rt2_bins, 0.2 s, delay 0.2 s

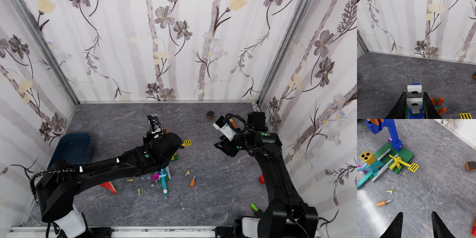R 313 -235 217, 45 54 -71, 77 -64 1, 37. L 360 36 247, 95 21 -25, 21 -98 -1, 20. Camera -128 -65 903, 64 0 -77, 0 -100 0

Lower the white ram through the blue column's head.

0 128 128 128 128 128 128 150 128 128 128 128 128 128 255
